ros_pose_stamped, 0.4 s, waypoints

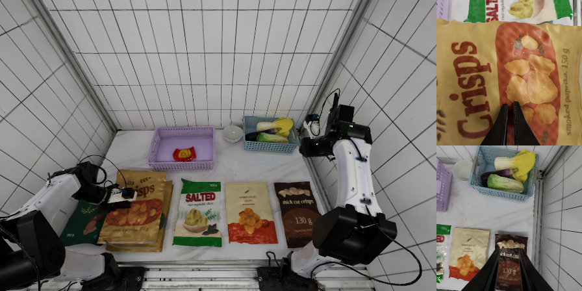R 384 -400 258, 50 4 -86, 7 -100 0, 32. L 233 301 101, 7 -48 -87, -100 -3 -6, 6. Camera -54 -65 801, 65 0 -76, 0 -100 0
right_pose: {position: {x: 0.3840, y: -0.4005, z: 0.2575}, orientation: {x: -0.964, y: -0.036, z: -0.262, w: 0.011}}
right_gripper: {position: 0.0322}
left_pose: {position: {x: 0.2331, y: 0.3005, z: 0.1014}, orientation: {x: 0.690, y: -0.679, z: 0.201, w: 0.152}}
left_gripper: {position: 0.0063}

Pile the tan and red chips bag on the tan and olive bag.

right_pose: {position: {x: 0.3841, y: -0.4004, z: 0.2575}, orientation: {x: -0.964, y: -0.036, z: -0.262, w: 0.011}}
right_gripper: {position: 0.0317}
left_pose: {position: {x: 0.2239, y: 0.2930, z: 0.0812}, orientation: {x: 0.691, y: -0.672, z: 0.188, w: 0.188}}
left_gripper: {position: 0.0038}
